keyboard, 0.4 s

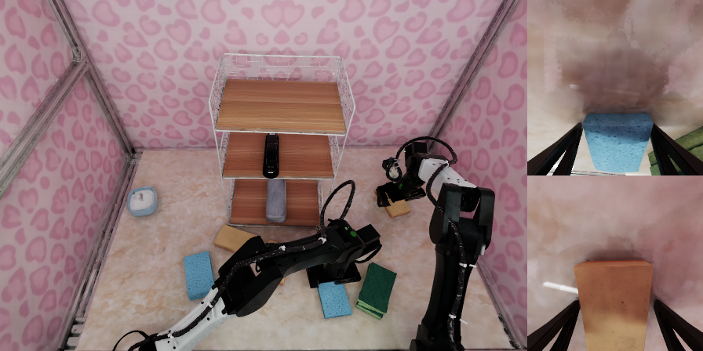R 431 870 608, -5 98 20, 96 -1 27, 93. L 178 870 330, 0 100 0, 99 0 15, 88. Camera 885, -1 77 64, 100 1 0

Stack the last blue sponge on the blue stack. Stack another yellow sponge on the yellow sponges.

R> d1 L> s1 x1
